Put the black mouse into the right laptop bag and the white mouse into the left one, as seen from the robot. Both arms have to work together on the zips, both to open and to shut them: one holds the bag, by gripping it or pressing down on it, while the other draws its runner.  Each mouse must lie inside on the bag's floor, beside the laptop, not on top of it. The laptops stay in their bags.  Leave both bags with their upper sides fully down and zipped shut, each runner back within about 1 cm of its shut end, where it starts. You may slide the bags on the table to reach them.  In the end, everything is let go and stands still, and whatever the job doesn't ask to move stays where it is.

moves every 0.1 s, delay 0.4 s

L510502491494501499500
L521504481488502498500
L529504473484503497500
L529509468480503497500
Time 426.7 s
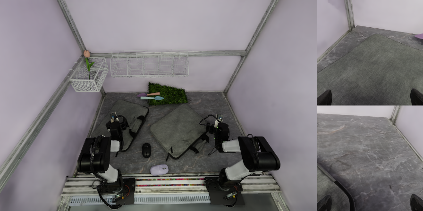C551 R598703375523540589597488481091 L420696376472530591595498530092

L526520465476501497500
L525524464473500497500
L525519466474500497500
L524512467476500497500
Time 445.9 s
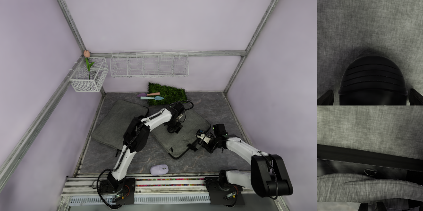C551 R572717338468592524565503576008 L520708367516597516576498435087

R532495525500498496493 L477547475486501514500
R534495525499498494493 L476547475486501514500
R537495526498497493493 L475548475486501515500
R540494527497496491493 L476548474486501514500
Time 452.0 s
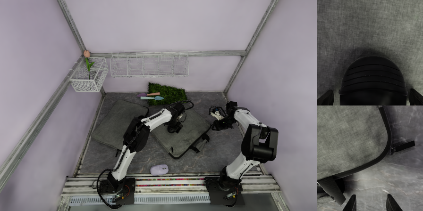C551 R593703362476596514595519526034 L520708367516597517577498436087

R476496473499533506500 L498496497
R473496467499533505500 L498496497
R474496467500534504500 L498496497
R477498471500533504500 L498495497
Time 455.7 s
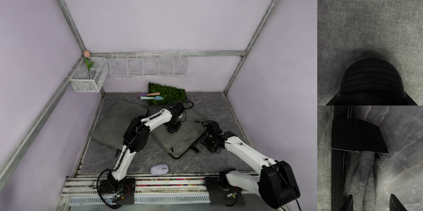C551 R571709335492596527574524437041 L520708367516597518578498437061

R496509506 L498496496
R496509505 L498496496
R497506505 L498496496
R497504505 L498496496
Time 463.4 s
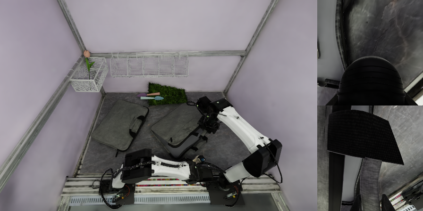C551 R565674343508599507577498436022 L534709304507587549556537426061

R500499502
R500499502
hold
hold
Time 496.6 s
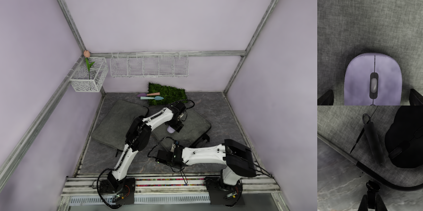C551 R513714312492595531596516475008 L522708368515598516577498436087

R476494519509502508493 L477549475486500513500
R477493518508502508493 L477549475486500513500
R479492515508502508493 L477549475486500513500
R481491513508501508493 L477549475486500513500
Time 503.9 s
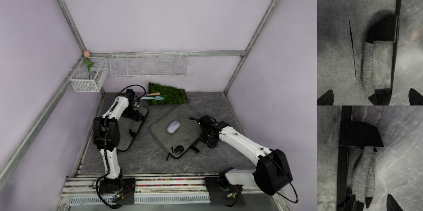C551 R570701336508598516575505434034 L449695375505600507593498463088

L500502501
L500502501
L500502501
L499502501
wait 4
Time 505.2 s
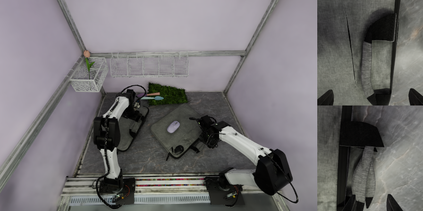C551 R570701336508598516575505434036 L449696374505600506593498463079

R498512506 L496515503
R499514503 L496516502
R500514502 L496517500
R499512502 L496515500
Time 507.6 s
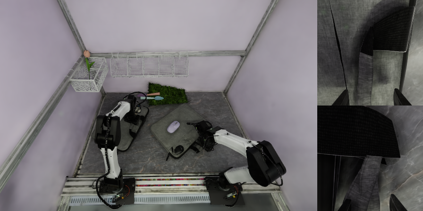C551 R570715336507599515577504437042 L449708374505600507593498463051

R497499504501501500484 L499498497499500500485
R497499504501501500484 L500498497499500500485
R508499506501499500490 L508498494
R518499509501497500490 L518499490
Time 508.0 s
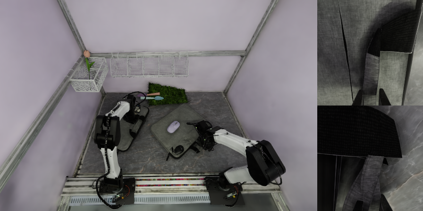C551 R569716336507599515577504437017 L448708375505600508593498463016

R527499511501494500490 L526499487
R534499511502492500490 L536499483
R537499511502491500490 L544500479498499498490
R538499511502490500490 L547500477498499497490
R538499513503489500490 L547500477498498497490
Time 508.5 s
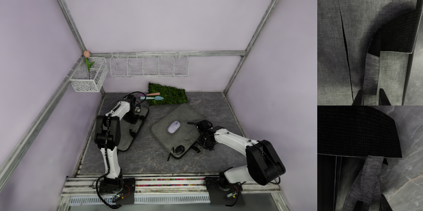C551 R572716337507599514579503438017 L448708375503600508593500464016

R538499514503488500490 L546500477498497497490
R539499515503488499490 L546500477498496497490
R539499518503487499490 L546499476498496497490
R540499520503487500490 L546499475497496497490
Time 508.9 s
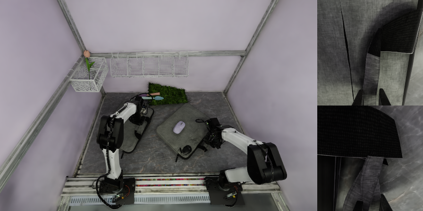C551 R584716340504599513583504444017 L459708372502600509593502463016

R541499522503487500490 L546500476497496497490
R541499522504487500490 L545499477497496497490
R540499522504487500490 L544499479498495497490
R539499521504487500490 L543499481498495497490
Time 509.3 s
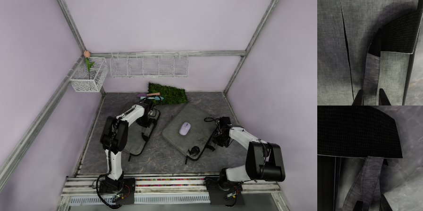C551 R596716342502599513588504452017 L472708367502600509593502463016

R539499522504487499490 L543499482498495498490
R537499522504487500490 L541499483498495498490
R535499521504488500490 L539499484498495498490
R525499517504491500490 L528500487498496498490
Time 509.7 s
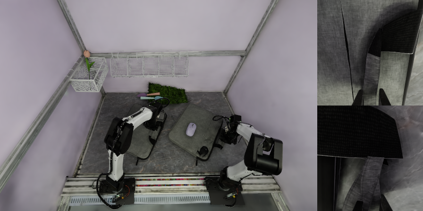C551 R609716346500599513592505462017 L485708362502600509593501463016

R522499516504492500490 L525499488498496498490
R519499515504493500490 L522500489498497498490
R520499515504493500490 L523500490498497498490
R516500514504495500490 L521500490498498497490
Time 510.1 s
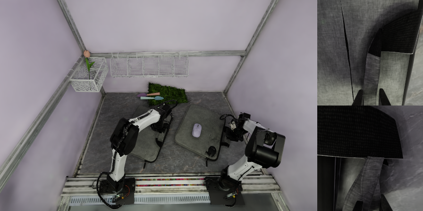C551 R620716350498599513596505472017 L496708358502600509594502465016

R514500513503495500490 L516500491498498497490
R513500512503496501490 L512500492498498497490
R514500512503496501490 L510500493498498498490
R513500511503497501490 L510500494498498498490
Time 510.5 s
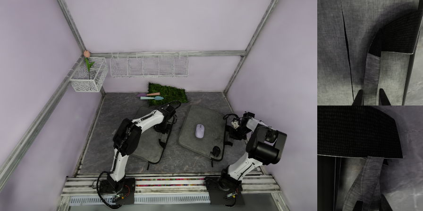C551 R625716352498599513597505478017 L500708356501600509594502467016

R513500511503497501490 L510500494498498497490
R512500511503498501490 L510500494498498497490
R509500510503499501490 L509500494498499497490
R507500508503500501490 L507500495
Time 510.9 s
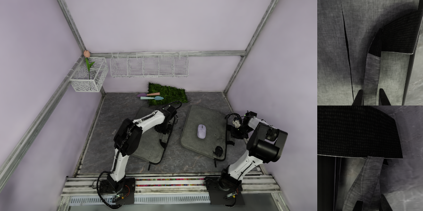C551 R628716354497599513598505482017 L501708356501600509594502467016

R505500507503500501490 L505500497
R505500507503500501490 L503499498
R505500507503500501490
R505500507503500501490
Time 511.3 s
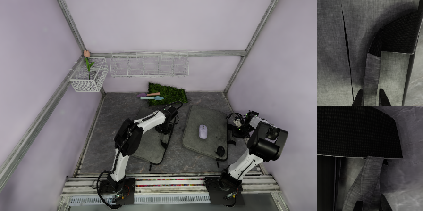C551 R630716355497599513599505484017 L503708355502600508595501468016

R505500507503500501490
R505500507503500501490
R504500507503500501490
R503500507503501501490
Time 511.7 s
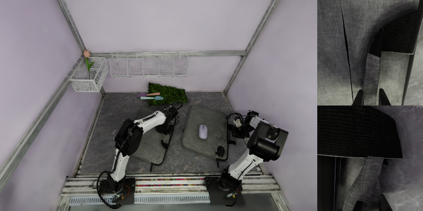C551 R630716355497599513599505484017 L504708355503600508595500469016

R503500507503501501490
R501500504501500501518 L500499500500501500540
R500500500500500500518 L500499500500500500540
R500486500500500500515 L498487501501500501540
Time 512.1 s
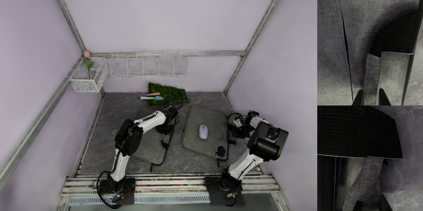C551 R630716355497599514599505485017 L504708355503600507595499469016

R496473500 L492474506503500504534
R491460499 L483468510503498504528
R487452499 L474468511503496505512
R474459492502499500500 L460479510501494506500
R463469486502499500500 L450484513501492506500
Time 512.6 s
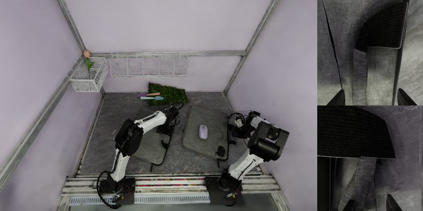C551 R632715355497599514599505484033 L507706353507600504594494467068

R454482482502499501500 L447486516502492504500
R451491479 L446489514502493504500
R453494481502501502500 L447494511502494505500
R455494483503502501500 L449496510501495505500
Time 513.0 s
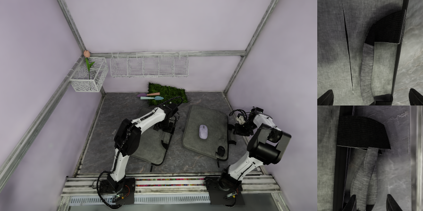C551 R629705355498599515599505485034 L503700354507600502595494471088

R457493485504502501500 L452504510501495505500
R459493487504503500500 L454510510502496505500
R460494488504503500500 L465508507502498505500
R460495486504504500500 L478502506504500504500
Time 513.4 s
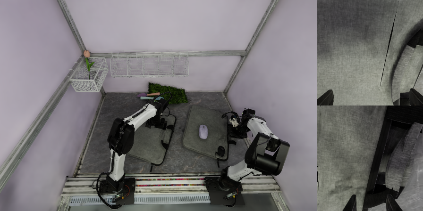C551 R614703348496599515599506489034 L490699359506600501598494480088

R461495485504504500500 L487495507506501503500
R461495486505504500500 L489495505505501503500
R462495486504505500500 L488495504505501503500
R462496486504505500500 L487495504505501504500
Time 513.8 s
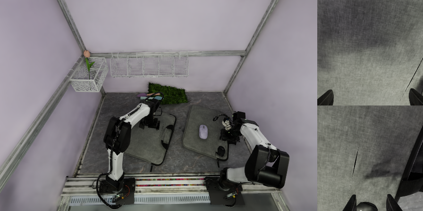C551 R600703343494598517599507492034 L480702360504600498599496486088

R463497485504506499500 L489495503504501503500
R464497485504506499500 L492497504503500503500
R465497485504507499500 L493500503502499503500
R466496486504507500500 L495501502
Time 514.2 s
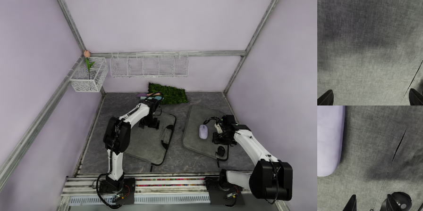C551 R587702338493598520600508495034 L480702360505600499599495485088

R466497486504508500500 L497501501
R466497486505508500500
R466497487505508500500
R467497488506508500500
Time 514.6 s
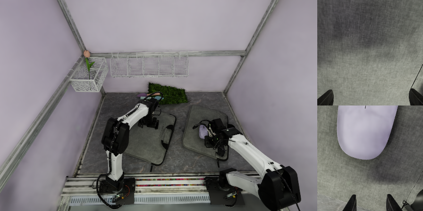C551 R573702333493597522600508498034 L478701361503600502599498484088

R467497489506509500500
R465496491506508500500
R463493493507508501500
R460490496508508503500
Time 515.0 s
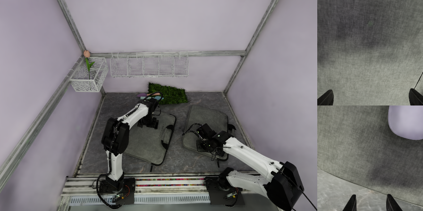C551 R560702326492597523600508501034 L477701361502600503599499485088

R459489496509508504500
R459490495509507503500
R459490494508507503500
R459490493508506503500
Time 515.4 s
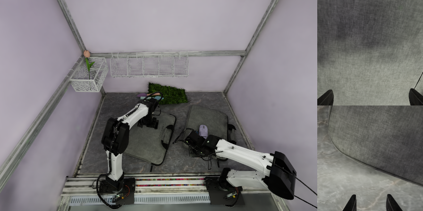C551 R548704320495597524600505501034 L477701361502600503599499485088

R459490493508506504500
R458490492508505504500
R458490492508505503500
R458490492508505503500
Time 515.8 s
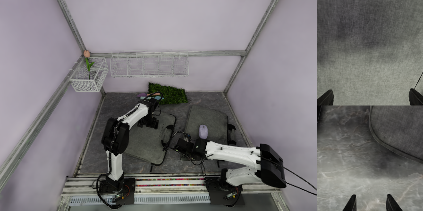C551 R535704316495596527600505501034 L477701361502600503599499485088

R459491491508504503500
R461491490507504502500
R462491490507504502500
R462491490507503502500
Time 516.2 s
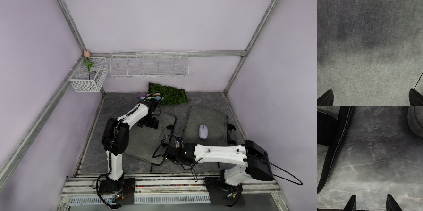C551 R522704311493595530600506502034 L477701361502600503599499485088

R464492489507503501500
R465493488507502500500
R478493493506503500500
R481493494506503500500
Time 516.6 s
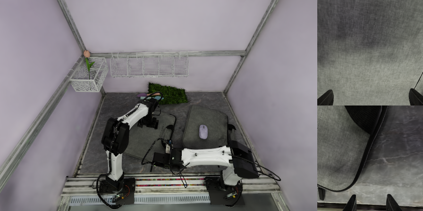C551 R507703307491594533600509502034 L477701361502600502599499485088

R484492495506503499500
R479492494506502500500
R487494495506501499500
R492495496506502499500
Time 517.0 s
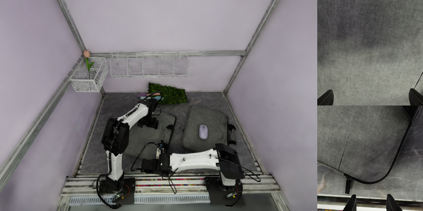C551 R495704303490593535599510503034 L477701361502600502599499485088

R493495497506502499500
R491495497505502500500
R492495497505501500500
R494495498505501499500
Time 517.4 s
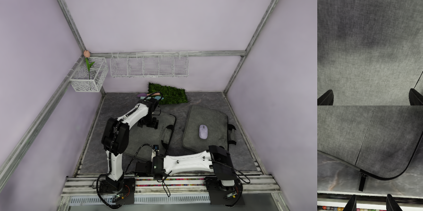C551 R489704300489592536599510503034 L477701361502600503599499485088

R493495498505501499500
R493495497505501499500
R494495497505501499500
R498495498505502499500
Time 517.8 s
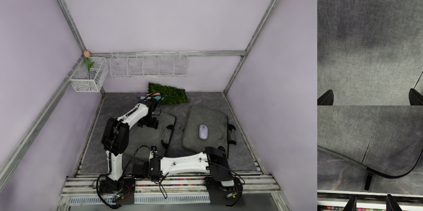C551 R486704299489592537599510503034 L477701361502600503599499485088

R500494499505502500500
R502494500505502500500
R502494500505501500500
R502494500505501500500
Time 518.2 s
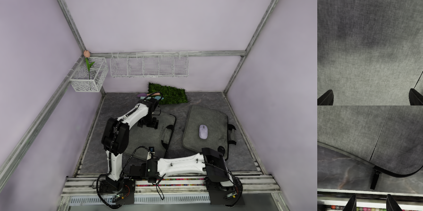C551 R483705298490592538599510503034 L477701361502600503599499485088

R502494500505501500500
R502494500504501500500
R501495501
R501496502
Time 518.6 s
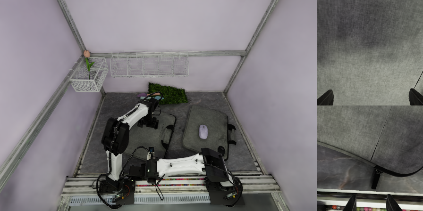C551 R483705298490592538599510503034 L477701361502600503599499485088

R499497501
R499497500
R498498500
R499498500
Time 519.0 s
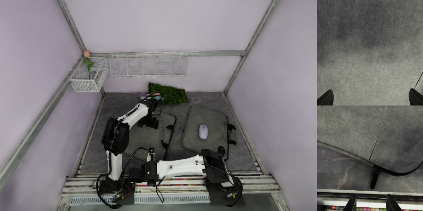C551 R484704298491590542600509503034 L477701361502600502599499485088

hold
hold
hold
R499511499 L500511500
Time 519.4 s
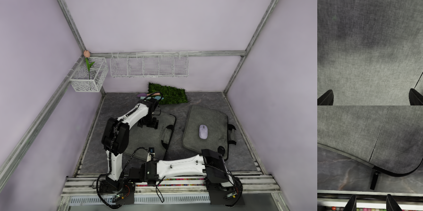C551 R483703298490590542600510502034 L477701361502600502599499485088

R499522499499501500500 L500522500
R500531499 L498532495497501501500
R501538499 L495538490494501502500
R501540499 L494536488492501503500
R500537499 L494529489493500503500
R500532499 L493532485491501505500
R500524499 L492532485491501505500
R501518499 L491535483490501506500
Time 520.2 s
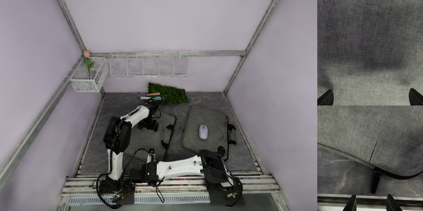C551 R483709298490590542599510502034 L477708360501600499599499485088

R502514499 L491538482489501506500
R503514499 L490541481488501507500
R504514499 L489543480488501507500
R505514499 L488546478487501507500
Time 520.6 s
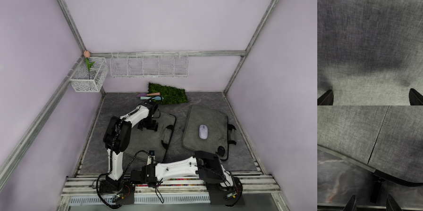C551 R483715298489590542599511502034 L477708360502600498599498486088

R505512499 L487548476486501508500
R503508499 L487550475485501508500
R501504499 L487549475485501508500
R502504500 L487547475486501508500
